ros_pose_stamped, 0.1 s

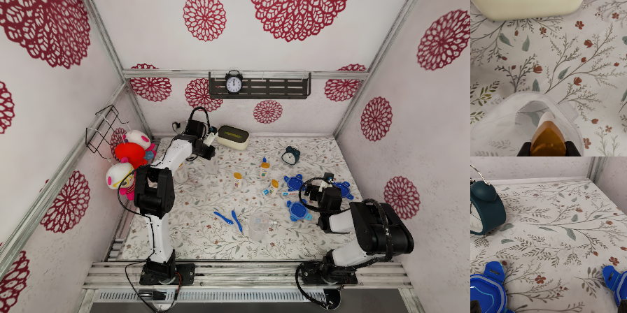R 355 -349 93, 92 -21 -33, -20 -98 4, 93. L 498 168 149, 47 -32 -82, -52 -85 4, 22. Camera -130 53 879, 64 0 -77, 0 -100 0
right_pose: {position: {x: 0.3547, y: -0.3492, z: 0.0929}, orientation: {x: 0.812, y: -0.071, z: 0.574, w: 0.077}}
right_gripper: {position: 0.0929}
left_pose: {position: {x: 0.4982, y: 0.1677, z: 0.1486}, orientation: {x: 0.920, y: -0.255, z: 0.280, w: 0.098}}
left_gripper: {position: 0.0224}

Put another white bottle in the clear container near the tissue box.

right_gripper: {position: 0.0895}
left_pose: {position: {x: 0.4984, y: 0.1676, z: 0.1487}, orientation: {x: 0.920, y: -0.255, z: 0.281, w: 0.098}}
left_gripper: {position: 0.0192}
